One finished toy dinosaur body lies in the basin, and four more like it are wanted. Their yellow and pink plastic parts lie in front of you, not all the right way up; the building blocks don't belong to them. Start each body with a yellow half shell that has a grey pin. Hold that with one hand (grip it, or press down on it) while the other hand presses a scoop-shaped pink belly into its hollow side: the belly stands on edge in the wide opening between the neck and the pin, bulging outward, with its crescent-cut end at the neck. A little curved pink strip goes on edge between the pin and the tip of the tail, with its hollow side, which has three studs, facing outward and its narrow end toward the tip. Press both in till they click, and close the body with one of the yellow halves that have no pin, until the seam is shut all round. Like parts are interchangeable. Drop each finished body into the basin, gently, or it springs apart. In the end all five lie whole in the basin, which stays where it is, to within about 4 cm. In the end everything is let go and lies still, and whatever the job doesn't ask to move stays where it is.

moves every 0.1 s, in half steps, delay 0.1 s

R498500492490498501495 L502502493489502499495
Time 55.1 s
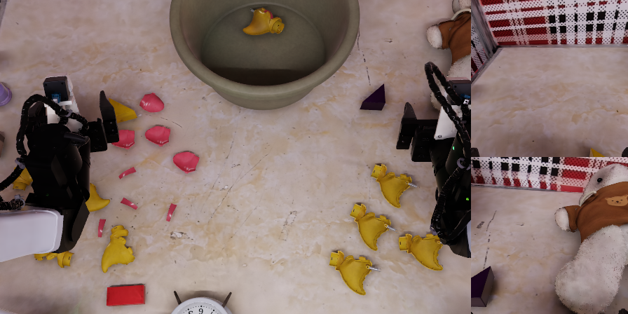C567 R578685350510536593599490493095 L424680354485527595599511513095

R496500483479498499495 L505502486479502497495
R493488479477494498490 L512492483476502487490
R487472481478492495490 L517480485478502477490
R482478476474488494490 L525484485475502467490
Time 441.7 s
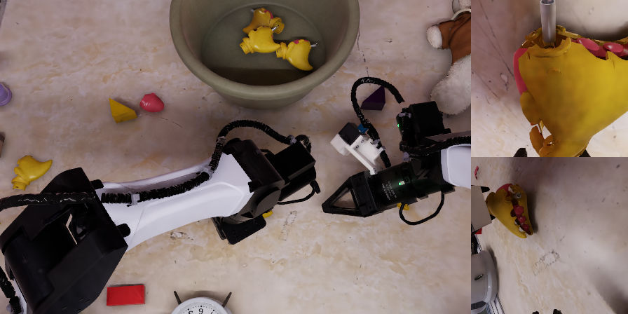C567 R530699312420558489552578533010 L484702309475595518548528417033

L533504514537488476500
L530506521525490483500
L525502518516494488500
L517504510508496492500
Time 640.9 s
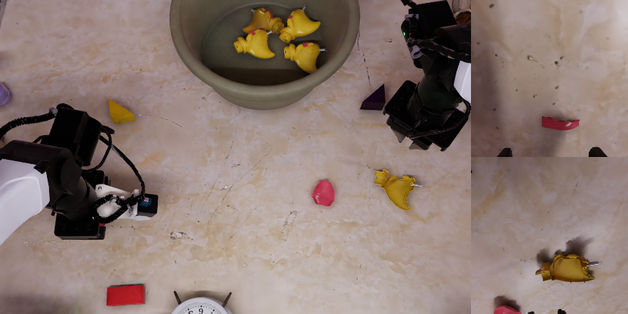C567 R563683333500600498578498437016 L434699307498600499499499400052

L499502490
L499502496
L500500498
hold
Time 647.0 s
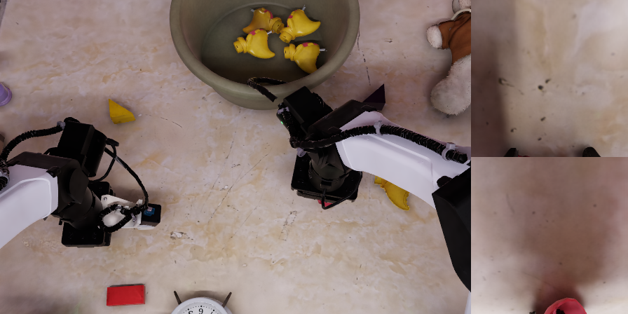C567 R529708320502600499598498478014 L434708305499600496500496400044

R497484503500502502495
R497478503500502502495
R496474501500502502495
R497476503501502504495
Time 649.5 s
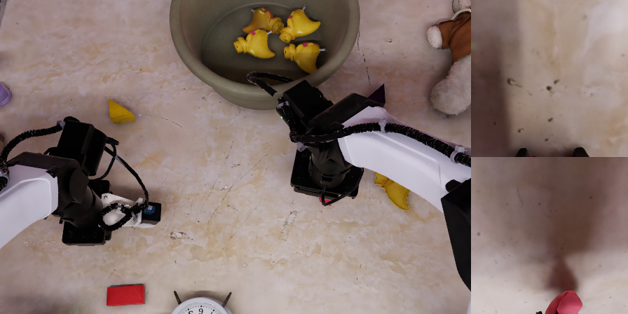C567 R529704320501600498598498478006 L434708306499600497500497400031

L498500492496500501495
L498500492498500500505
L498500492
L498500492
L498500492
L498500492
R492474502507504511505 L511474512507494496500
R483448504513506519500 L524450531516488490500
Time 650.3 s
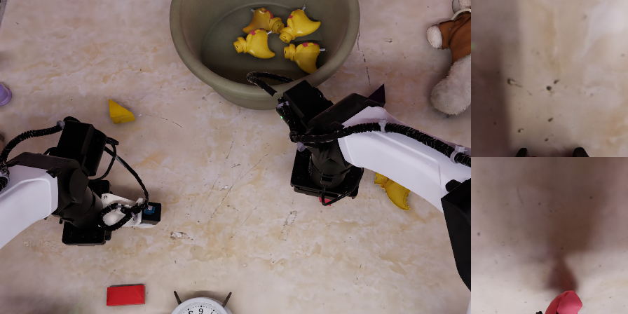C567 R529704320501600498598499478006 L434708306499600497500497400031

R504424507523524533500 L572428550536480479500
R530418505527538543500 L615412572555474465500
R564428507527550549500 L651412577561474456500
R573436521528556553500 L662422577555470447500
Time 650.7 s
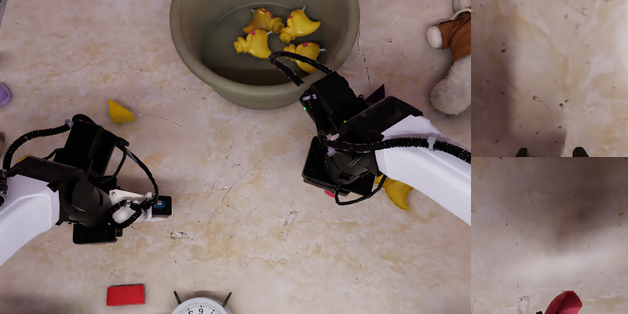C567 R532691321487598512593516467006 L443701308506599510505510401031

R572442531530556554500 L658436570544470446500
R567442539533554556500 L655442566539472443500
R567440545535550555500 L650442563534476440500
R568438551538550554500 L648444562530478439500
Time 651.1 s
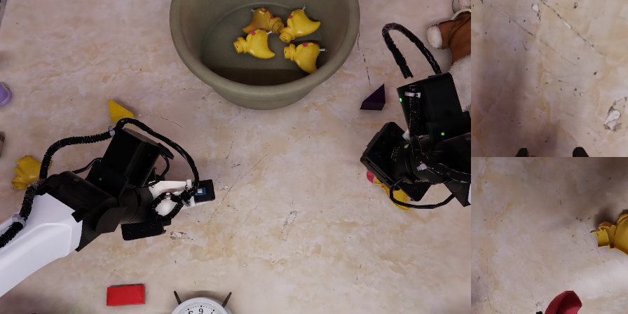C567 R549681324473590535570543443006 L464696313524593528517524404031

R573438554540550552500 L643446561528482439500
R577438553542550551500 L645442558526484440500
R574452541536548547500 L642440557524488438500
R569468528528546545500 L642436555521490437500
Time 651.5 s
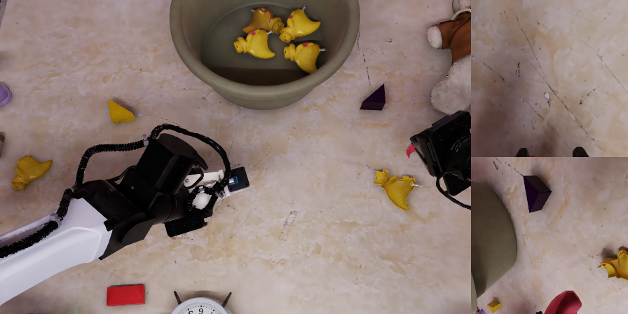C567 R565673330470575559537567435006 L482695317540584536528526408031

R552482518519534534500 L640432557521494435500
R543488514513526528500 L644426557521496435500
R518490514511512518500 L647420558520498433500
R502492510509504510500 L649414557520500431500
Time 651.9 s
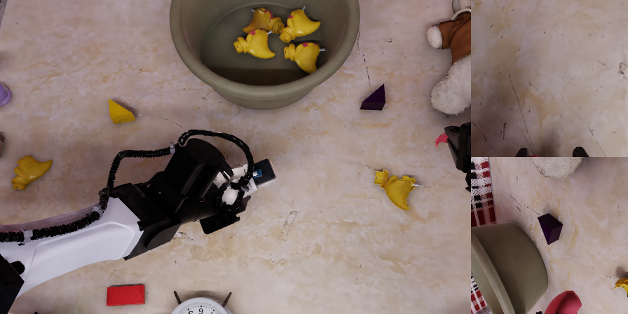C567 R576672331474566570511574434006 L497698320554575537535520409031

R492494508508498506500 L648414556519502429500
R491496506507496504500 L645416552517504430500
R493498506509496504500 L643420551513508429500
R493498506509494502500 L640420549513510429500
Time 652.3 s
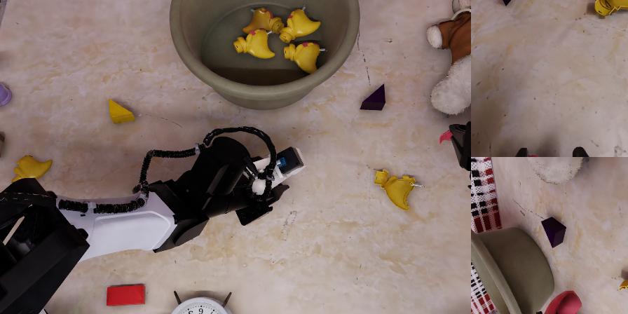C567 R576671332474565571508575434006 L513699324569562537538512408031

R493498506507496502500 L624446551507508438500
R495494505504496501500 L609474549503504448500
R499496502 L593492549504504458500
L580498548508502465500
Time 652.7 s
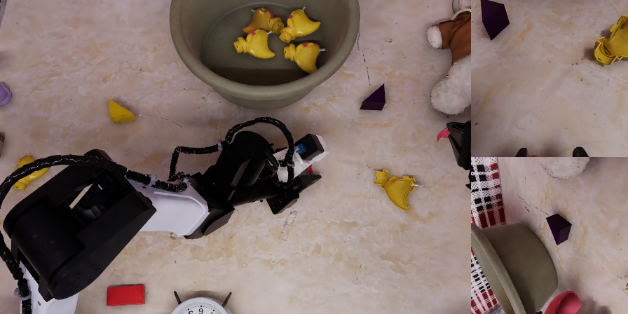C567 R575671333472563573508577437006 L526704330580551533538501407031

L561490545510502473500
L538494538509500479500
L520500524505498486500
L513506517504498491500
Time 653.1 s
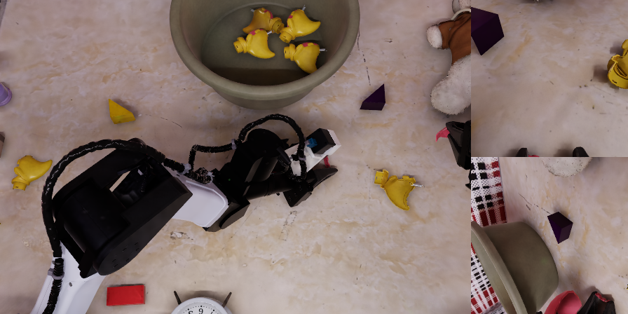C567 R575671333471562573508577437006 L534708334584543532536499407031

L508506515500498494500
L508506515
L505506513
L507506513
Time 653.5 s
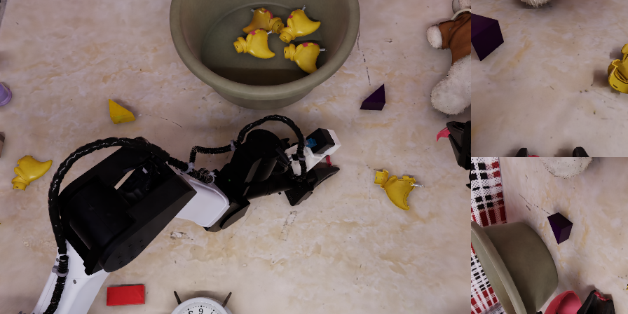C567 R575671333472562573508577437006 L534708334586541532535499406031

L505506513
L505506513
L502506510
L500508506
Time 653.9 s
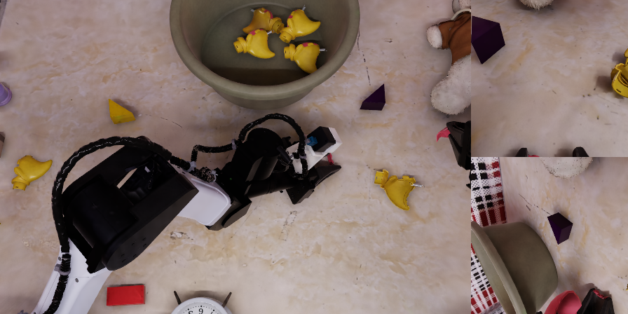C567 R575671333472562573509577437006 L535707335586539532536498407031

L499506502
L499506502
L496506501
L498506500
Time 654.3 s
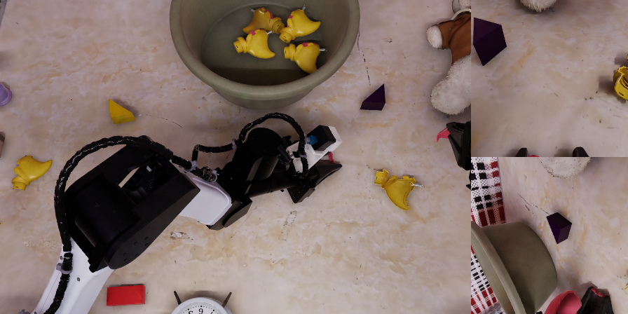C567 R575671332471563573508577437006 L536707336586539533536498407031

L498506500499498502514
L498506500499498502514
L498504500500498502509
L497504503
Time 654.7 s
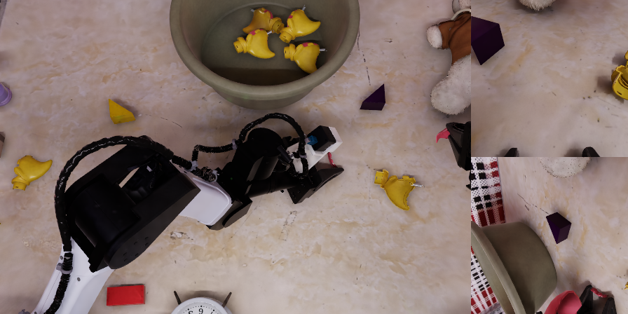C567 R575671332471563573508577437006 L536708335586539532535497407044

L497504503
L497504503
L492488475498506507500
L487470448492514510500
L463450410496532516500
L445430382502548518500
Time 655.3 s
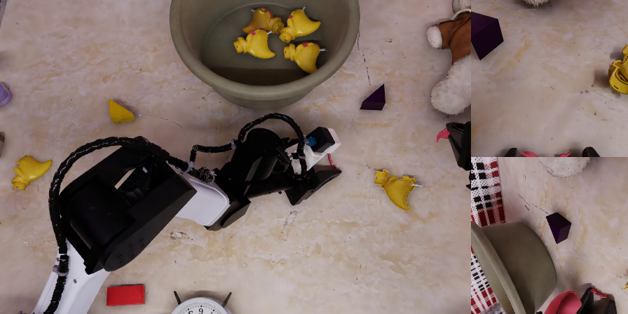C567 R575671332471563573508577437006 L533708333585543530535497406044

L461414386517564512500
L487398406532574502500
L522400441540576494500
L539412457543576491500
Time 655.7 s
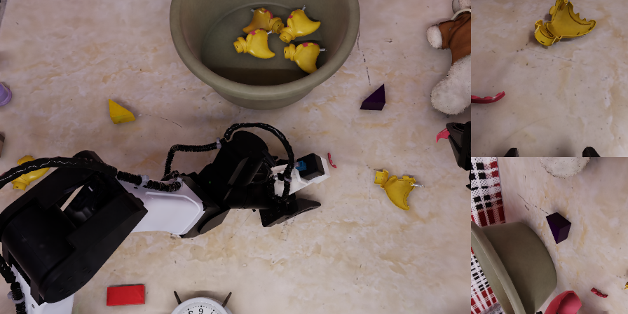C567 R575671332471563573508577437006 L525704318583555509512499401044

L565420480545572489500
L579428495544570485500
L597446515543560483500
L606458529543550481500
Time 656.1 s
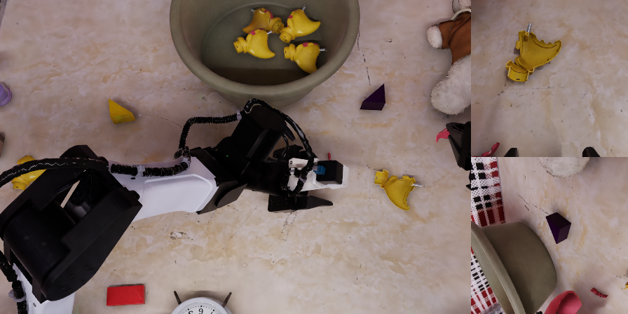C567 R575671332471563572508577437006 L533698319582556494483515403044

L602462530536538479500
L599456525531528474500
L576464508521522476500
L555472497513518478500
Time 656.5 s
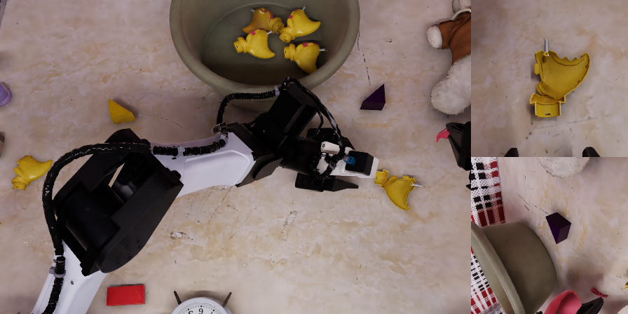C567 R575671332471563572508577437006 L545701327582556491471527408044

L539468492512516481500
L535458491511516479500
L537442493513516476500
L535436493513514476500
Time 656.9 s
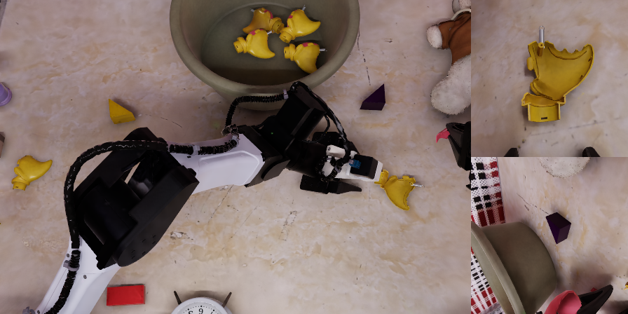C567 R575671332471563572508577437006 L547706327581557489470526408044

L533438492513514478500
L533438492513514478500
L533438492513514478500
L533438492513514478500
L529442493511512479500
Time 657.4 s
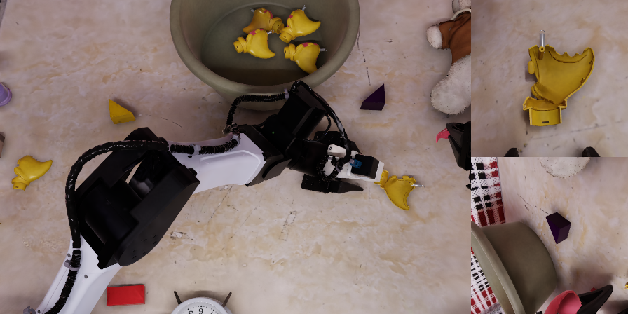C567 R575671332471563572508577437006 L548705327582556488469527409044

L524450496510508483500
L515462500507504488500
L507470504506502492500
L503474505505500495500
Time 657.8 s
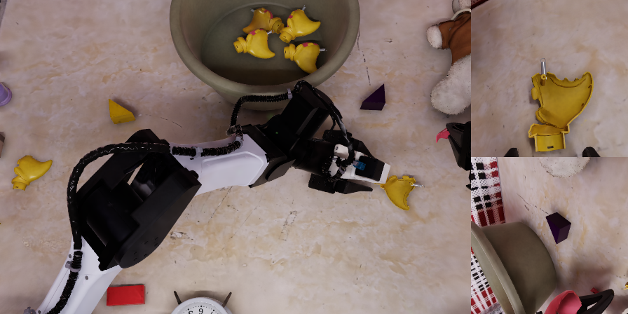C567 R575671332471563572508577437006 L551702326585551486466532411044

L501480504
L501482504
L501486504
L499494502
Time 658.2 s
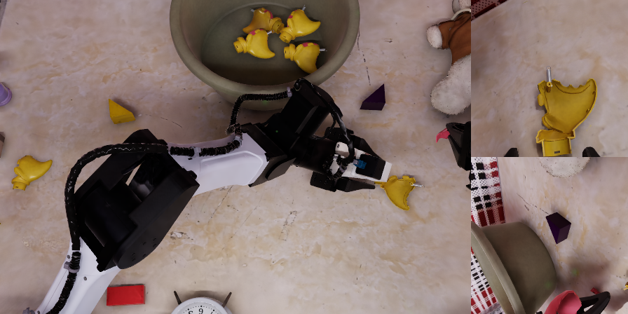C567 R575671332471563572508577437006 L551699326586550487467534412044

hold
L499506502
L498506500
L498506500
L498504500
L498504500
L498504500
L498504500
L498504500
L498504500
L503520503499500502495
L505536505499502502495
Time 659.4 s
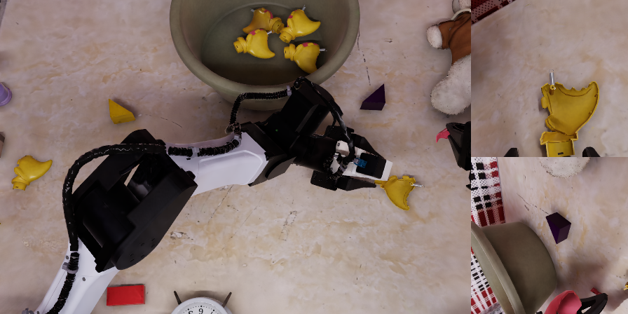C567 R575671332471563572508577437006 L551698326586549487467534412043

L509540504500502500493
L509550502
L508560498
L507560496495502505500
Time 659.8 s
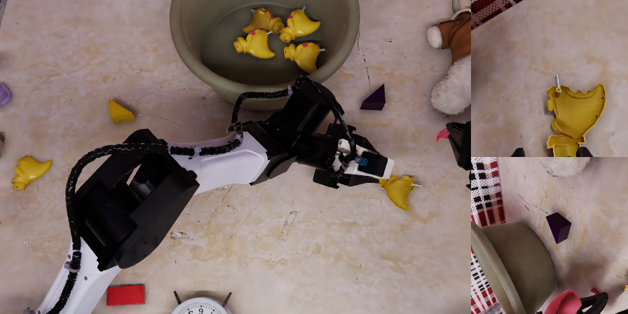C567 R575671332471563573508577437006 L552699327587548488467536413036

L507548496
L507538496
L505536495
L503538495
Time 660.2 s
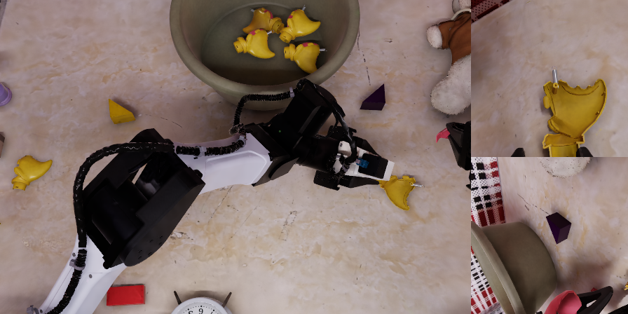C567 R575671332471563573508577437006 L553701327587549487467536412036

L503538495
L503538495
L500536494
L500522494
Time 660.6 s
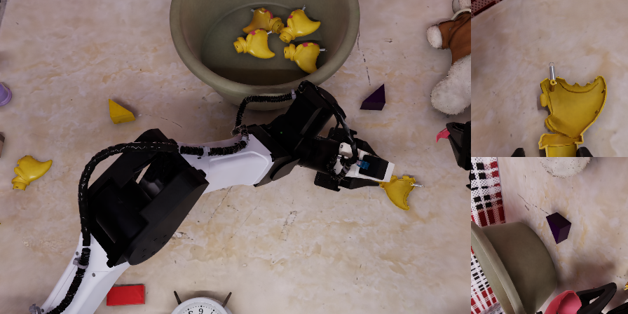C567 R575671332471563573508577437006 L553704327586549487467534412036

L501506498
hold
L500496502
hold
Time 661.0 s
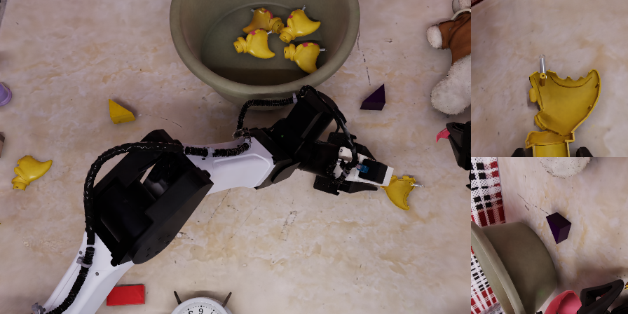C567 R575671332471563573508577437006 L553706326585550486466533412036

L500498500501500498495
L500498500502500500495
L500498500500500500494
L498502499500500500494
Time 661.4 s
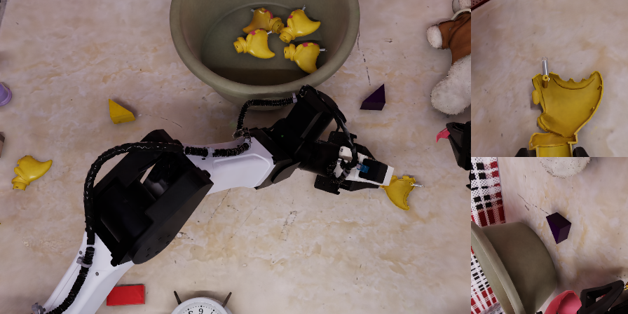C567 R575671332471563573508577437006 L554705327586549486466534412030

L498502499498500500494
L498502499500500500494
L498502499500500500494
L498502499500500500494
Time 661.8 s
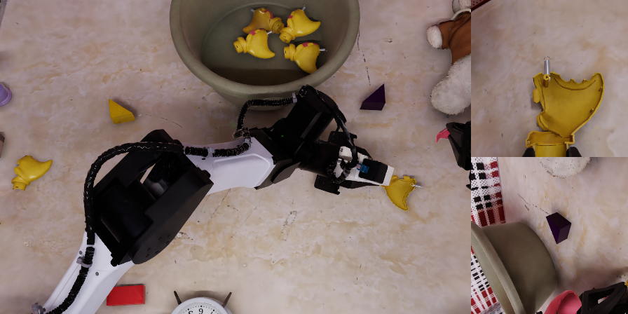C567 R575671332471563573508577437006 L554705327586549486466535412022

L498502499498500500494
L498502499498500500495
L498502499498500500507
hold
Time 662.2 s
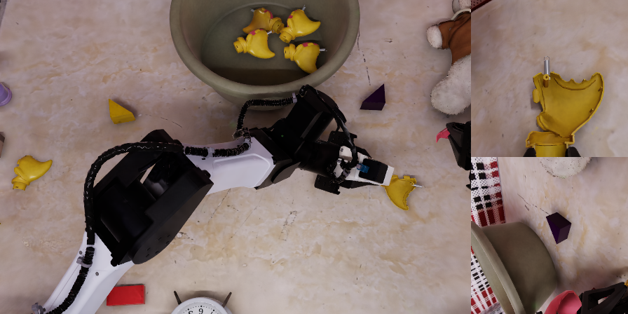C567 R575671332471563573508577437006 L554705327586549486466535412022

hold
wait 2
R497500478487498497500
R494498458474496496500
R491492449474482480500
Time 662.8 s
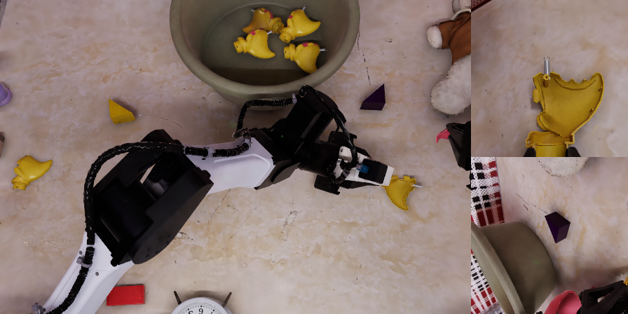C567 R575670332471564571508576435006 L554705327586549486466535412022

R488492443477466467500
R485500434480450452500
R480506427480440445500
R475514418480428437500
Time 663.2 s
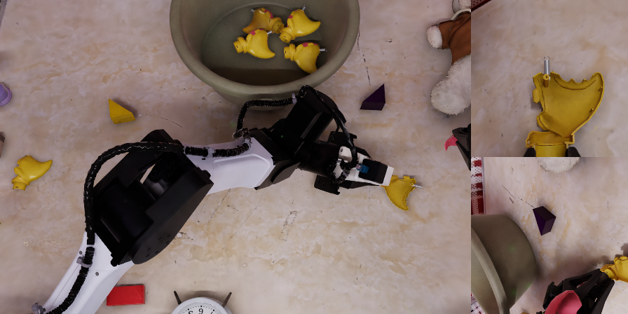C567 R575666327473574562528568432006 L554705327586549486466535412022

R476516413479420433500
R479518408480410429500
R480520406480404427500
R480524404480396427500
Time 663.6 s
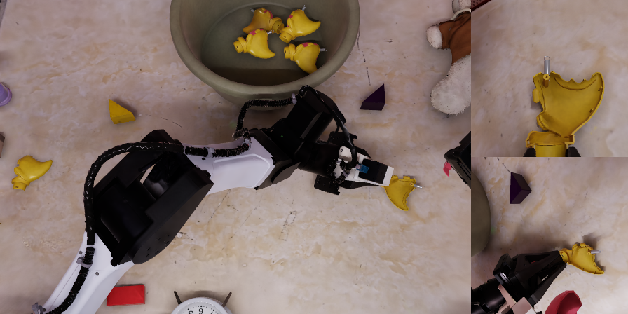C567 R571666318477585547570548447006 L554705327586549486466534412022

R478524404480392427500
R474522412483390432500
R470520421485390440500
R471516435490406453500
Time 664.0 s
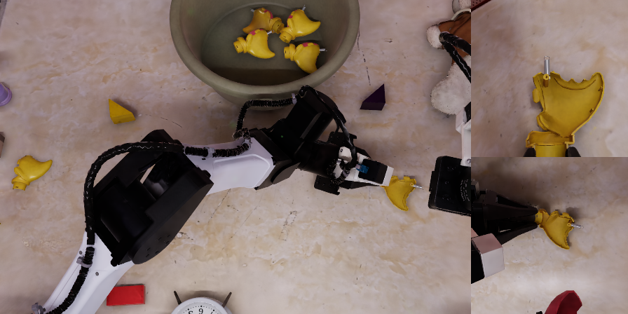C567 R564669307486594531598517493006 L554705327586549486466534412022

R472514447491424465500
R486510462495452479500
R499508473495474487500
R507506480496488491500
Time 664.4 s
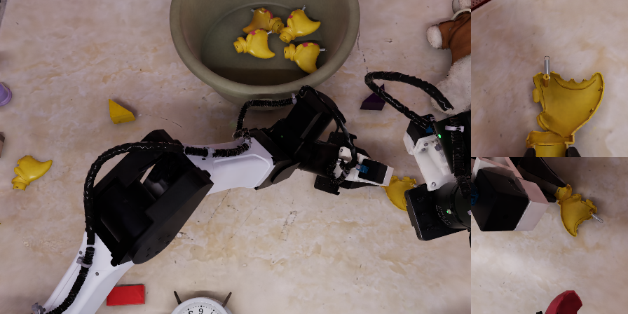C567 R558670302491596525596502528006 L554705327586549486466534412022

R505506480494492493500
R505506480495494495500
R503506481495494495500
R502506483495496497500
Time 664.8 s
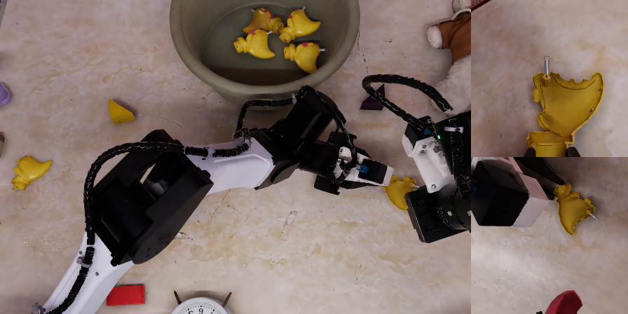C567 R559670301492597525595500531006 L554705327586549486466534412022

R501506487
R502506491
R501506496
R501506496
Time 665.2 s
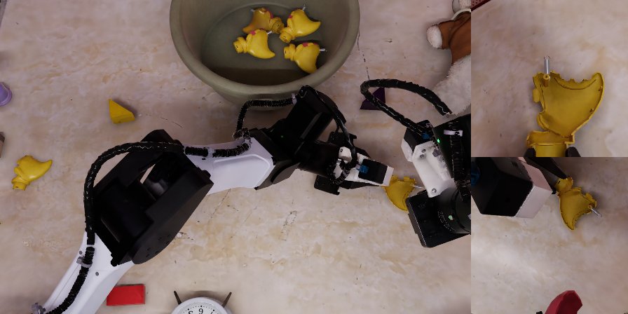C567 R559670300493597523595499533006 L554705327586549486466534412022

R500504498
hold
hold
hold
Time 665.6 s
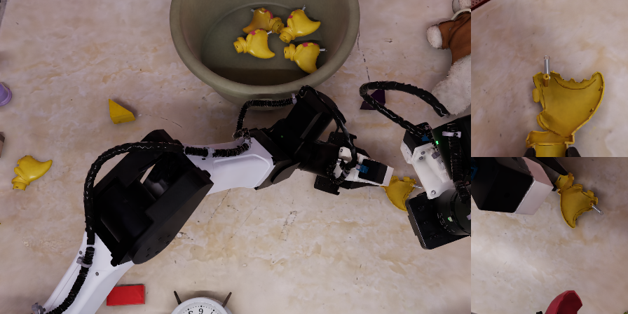C567 R559671299493597522594499533006 L554705327586549486466534412022

L489474507510490498505
L479448514517480496500
L454442505518464499500
L441436504519452501500
L439434503518442499500
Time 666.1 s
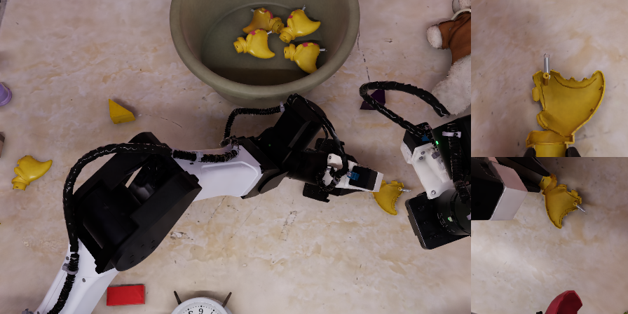C567 R559671299493597522594499533006 L546705323584554493472533410022

L446430505519438495500
L450430515518434491500
L448432521518432489500
L447434526519430485500
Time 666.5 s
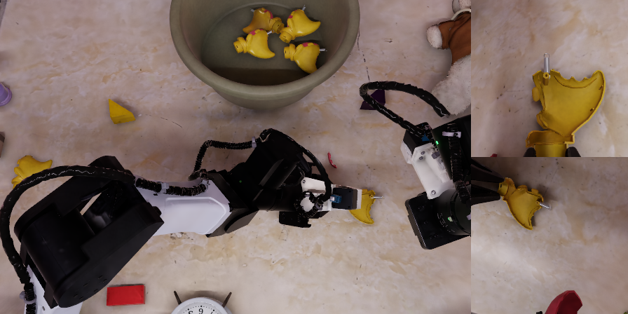C567 R559671299493597522594499533006 L533703317579560514492533406022

L447432528520430483500
L447434528519430479500
L445432526521430476500
L441430527522430472500
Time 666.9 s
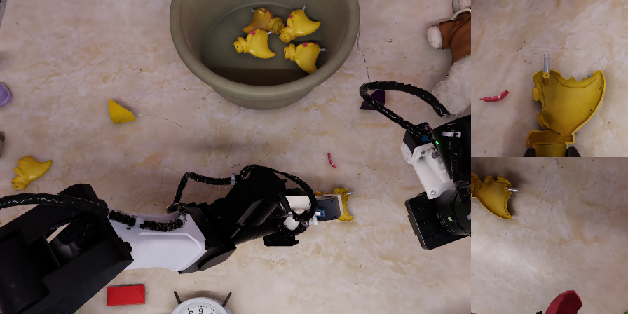C567 R559671299493597522594499533006 L523702314570561537518536408022

L438430526521430470500
L447434511516444467500
L455438495514456464500
L440444492512470466500
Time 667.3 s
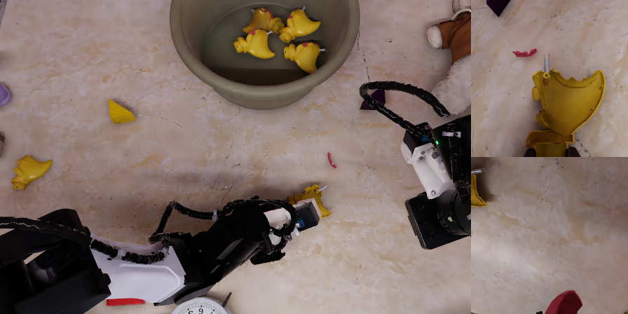C567 R559671299493597522594499533006 L512700311560557556541538417022

L423448497511478468500
L419442514515484469500
L424434527519488468500
L438454542518486475500
